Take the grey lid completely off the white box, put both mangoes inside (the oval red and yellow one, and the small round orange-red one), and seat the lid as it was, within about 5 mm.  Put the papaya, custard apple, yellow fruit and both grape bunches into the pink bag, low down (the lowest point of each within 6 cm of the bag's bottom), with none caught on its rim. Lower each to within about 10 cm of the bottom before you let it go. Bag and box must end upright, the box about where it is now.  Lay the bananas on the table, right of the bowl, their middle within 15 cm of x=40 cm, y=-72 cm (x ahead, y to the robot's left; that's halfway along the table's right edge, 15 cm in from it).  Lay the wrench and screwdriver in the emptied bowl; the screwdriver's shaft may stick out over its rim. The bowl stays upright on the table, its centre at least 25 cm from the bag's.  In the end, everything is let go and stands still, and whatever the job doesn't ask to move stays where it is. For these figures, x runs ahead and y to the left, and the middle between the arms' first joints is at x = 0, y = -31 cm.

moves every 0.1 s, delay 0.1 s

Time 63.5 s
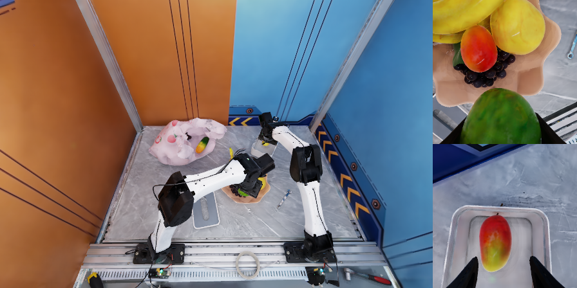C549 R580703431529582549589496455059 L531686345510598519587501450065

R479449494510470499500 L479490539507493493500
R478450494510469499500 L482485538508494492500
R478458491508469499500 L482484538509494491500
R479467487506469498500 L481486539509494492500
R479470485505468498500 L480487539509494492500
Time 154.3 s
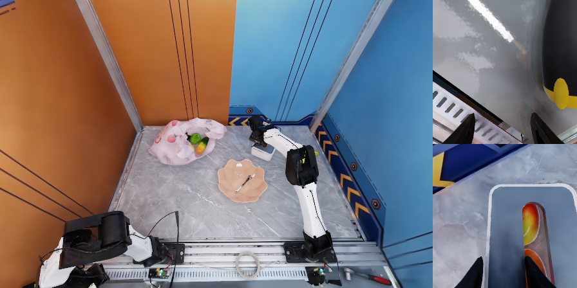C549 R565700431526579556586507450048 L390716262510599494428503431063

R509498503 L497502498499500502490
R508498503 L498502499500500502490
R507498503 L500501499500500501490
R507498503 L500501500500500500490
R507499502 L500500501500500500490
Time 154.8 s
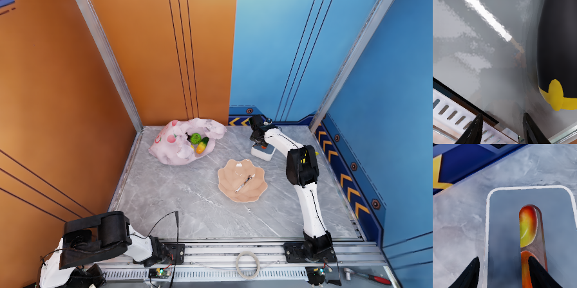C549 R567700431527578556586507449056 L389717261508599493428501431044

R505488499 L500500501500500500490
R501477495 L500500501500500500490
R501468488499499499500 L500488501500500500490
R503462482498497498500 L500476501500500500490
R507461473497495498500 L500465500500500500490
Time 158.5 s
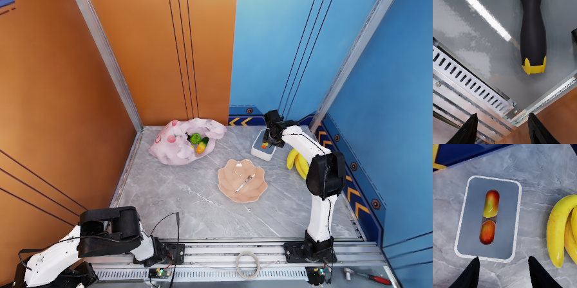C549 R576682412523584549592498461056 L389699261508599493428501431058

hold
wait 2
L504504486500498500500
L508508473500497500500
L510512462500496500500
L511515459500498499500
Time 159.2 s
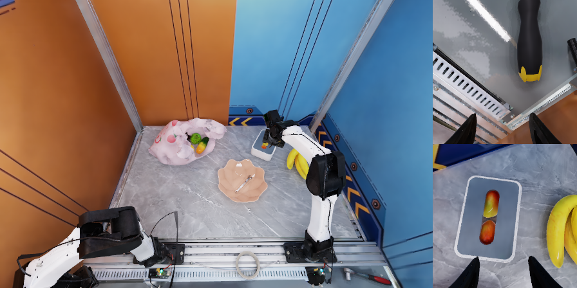C549 R576682412523584549592498461056 L391700256508600494431501428059

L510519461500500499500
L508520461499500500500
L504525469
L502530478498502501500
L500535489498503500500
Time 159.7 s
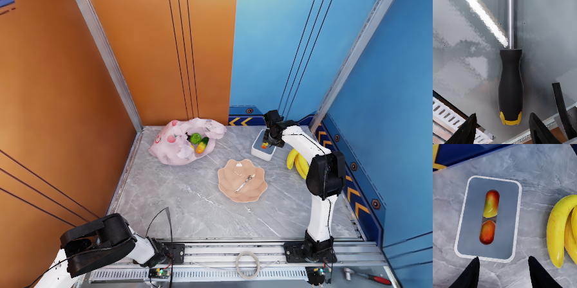C549 R576682412523584549592498461056 L395706242508600495435502424059

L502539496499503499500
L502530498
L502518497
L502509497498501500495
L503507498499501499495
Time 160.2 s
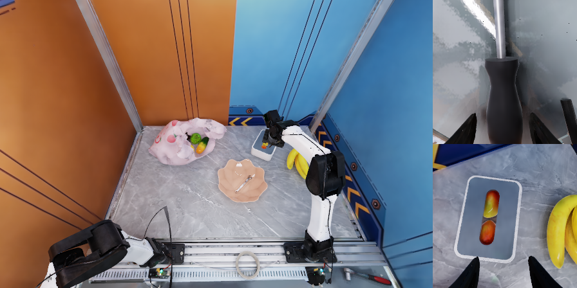C549 R576682412523584549592498461056 L394715241508600495434501425059

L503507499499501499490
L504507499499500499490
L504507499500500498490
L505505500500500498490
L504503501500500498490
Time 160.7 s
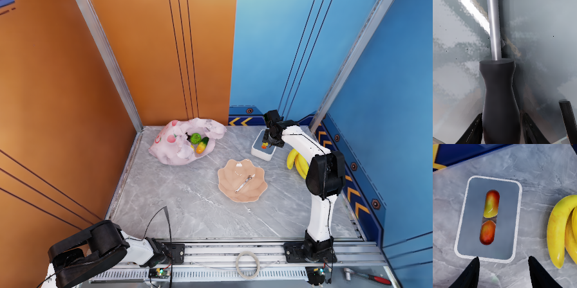C549 R576682412523584549592498461056 L394717240507600494433500426043

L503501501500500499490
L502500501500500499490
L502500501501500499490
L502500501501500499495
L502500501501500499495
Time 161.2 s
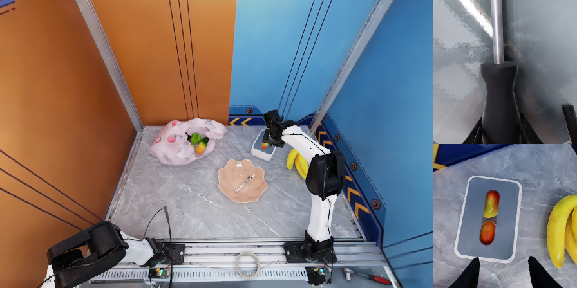C549 R576682412523584549592498461056 L395717240508599493433500426035

L502488501501500499495
L502476501501500499505
L501465501
L497455498
L496451497498500503500
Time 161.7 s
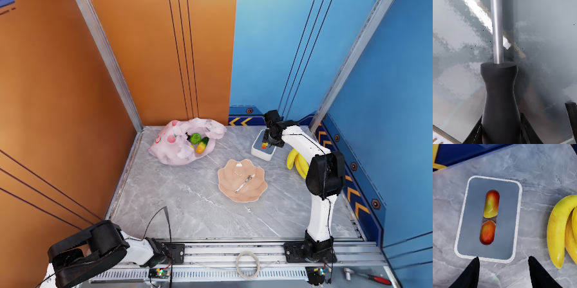C549 R576682412523584549592498461056 L396713241511599496433504426036

L498451499
L499464500
L499477501
L500486503
L498489502
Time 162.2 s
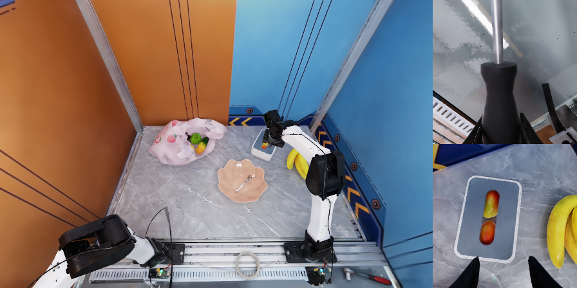C549 R576682412523584549592498461056 L396702240510599495433503426036

L496489500
L496489499498500503500
L495489498498500503500
L495491497498499503500
L497495499
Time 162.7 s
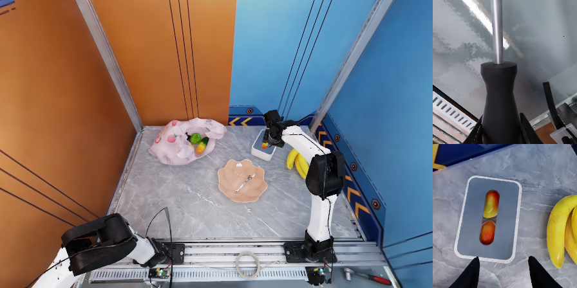C549 R576682412523584549592498461056 L396700240509599495433502426036

L499500500
L499501501
hold
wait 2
L501495514500507500500
L502490527500515500500
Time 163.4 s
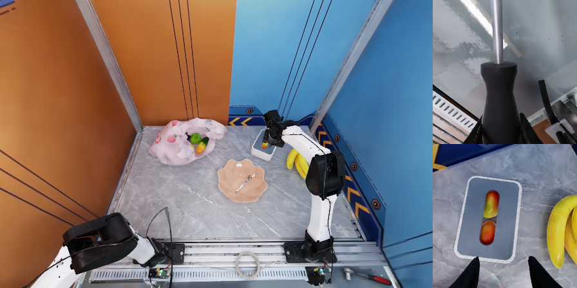C549 R576682412523584549592498461056 L395699240508599494433501426036

L505485539500521500500
L508485544501524498500
L511487543502524497500
L513490543502524495500
L513491543502524495500
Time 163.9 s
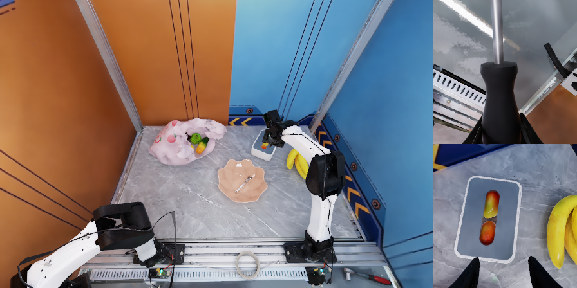C549 R576682412523584549592498461056 L394691254502599490416496445036

L513491543502524495500
L513493542502524495500
L513495542501524495500
L512498543501524495500
L511499543501523496500
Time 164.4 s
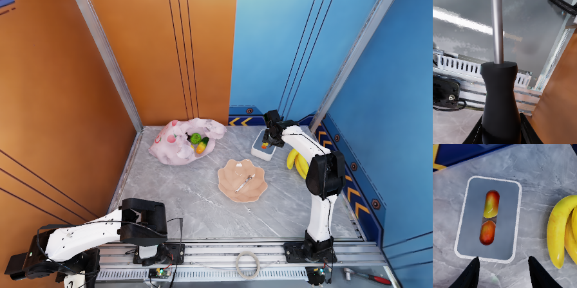C549 R576682412523584549592498461056 L395686270499599489404496473036

L510502542500522496500
L509504542500521496500
L510506541500520497500
L510506540500519497500
L512506539500519498500
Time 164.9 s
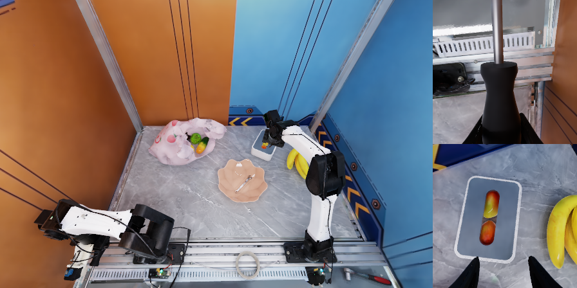C549 R576682412523584549592498461056 L397684291496599490401497512036

L513506538499519498500
L516506537499519498500
L519506536499519498500
L522506535499519498500
L523506534498519497500
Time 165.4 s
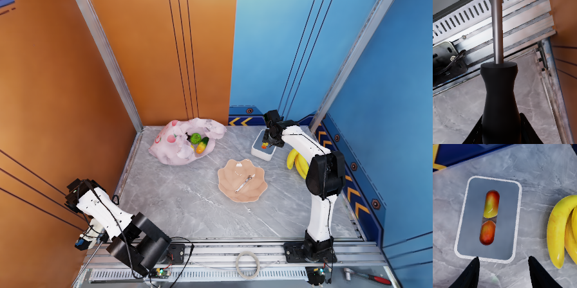C549 R576682412523584549592498461056 L403684308492599493410496543036

L525506532498519497500
L526506531498519497500
L528505530498519498500
L529504529498520499500
L530503528498520499500
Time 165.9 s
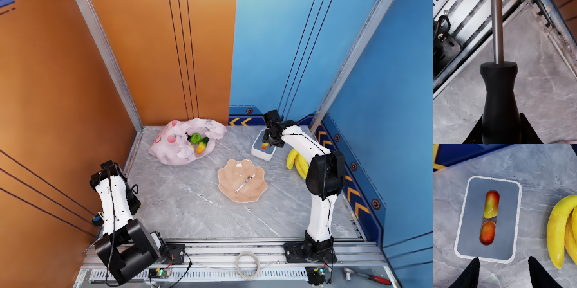C549 R576682412523584549592498461056 L415685322492599494428498570036

L531501527499520499500
L533501525499519499500
L535501523499519500500
L536502520499519500500
L537502519499519500500
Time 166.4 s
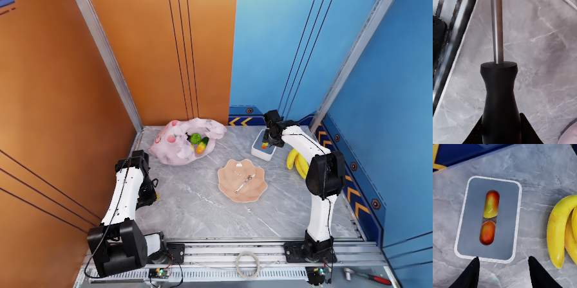C549 R576682412523584549592498461056 L428685331491599495452499588036

L537502518499519500500
L538502519499519499500
L539502517499520499500
L540502517500520499500
L541503515500520500500
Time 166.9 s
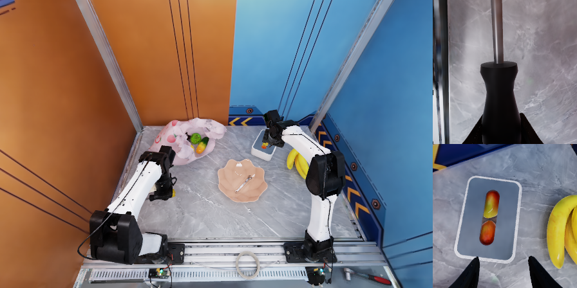C549 R576682412523584549592498461056 L446685337489599497484501599036

L542503514500520500500
L542503514500521500500
L542503514500521500500
L542503514501521500500
L543504515501521500500
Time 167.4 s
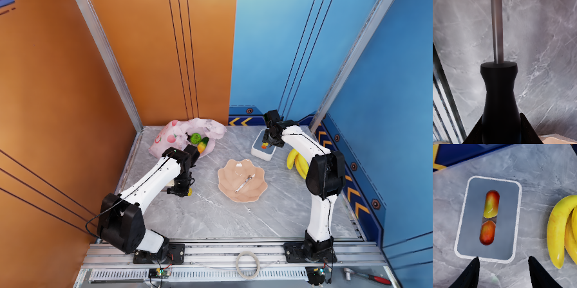C549 R576682412523584549592498461056 L464684340489599500513501599036

L543504516502519501500
L543505518503518501500
L542506520504517502500
L540506522505515503500
L539506524507513505500
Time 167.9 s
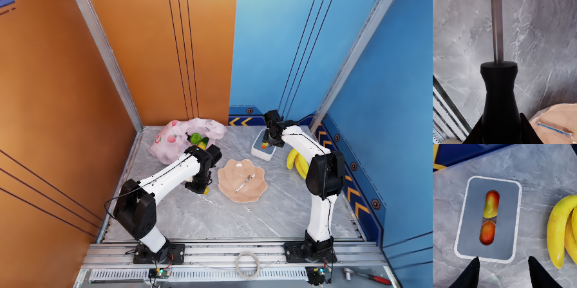C549 R576682412523584549592498461056 L482685344490599505537499593036

L539506525508512505500
L538507526509511505500
L538507527509510506500
L538507528510510506500
L538507528510511506500
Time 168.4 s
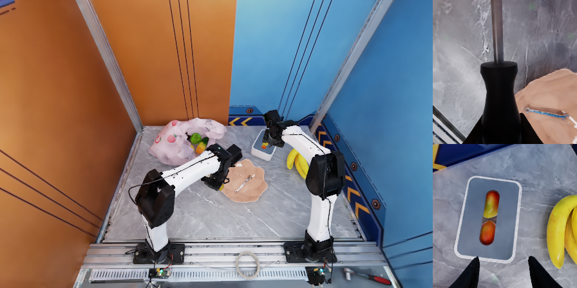C549 R576682412523584549592498461056 L499686351488598515551493586036

L537508527510511506500
L537508528510511506500
L538509528510510507500
L538510527509510507500
L536515526508510508500
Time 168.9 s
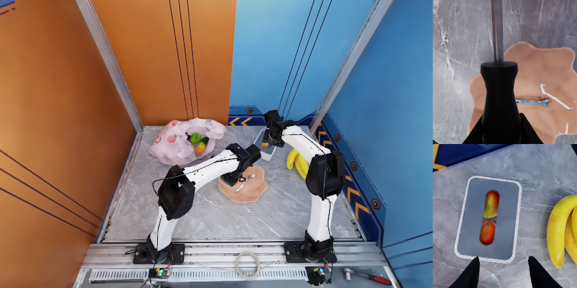C549 R576682412523584549592498461056 L516687359488596527562486578036

L532520524507510509500
L525530521504508510500
L519538518502507511500
L512545514500505511500
L507549511498503511500
